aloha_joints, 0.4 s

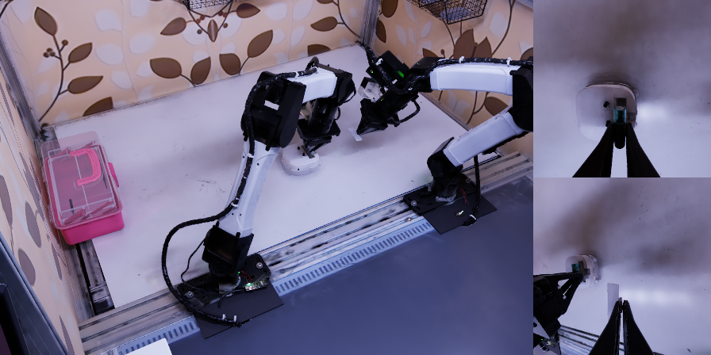R joints 23 58 38 -42 -6 39, 217 -190 103, 40 29 -87, -16 -91 -38, 1. L joints -61 125 104 -65 -13 -54, 257 -60 63, 26 5 -96, -9 -99 -7, 13. Camera -621 516 950, 64 -33 -69, -45 -89 0
[-1.059, 2.186, 1.814, -1.138, -0.235, -0.944, 0.14, 0.407, 1.004, 0.665, -0.740, -0.108, 0.680, 0.01]

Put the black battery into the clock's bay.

[-1.053, 2.191, 1.791, -1.106, -0.237, -0.942, 0.00, 0.407, 1.004, 0.665, -0.740, -0.108, 0.680, 0.00]
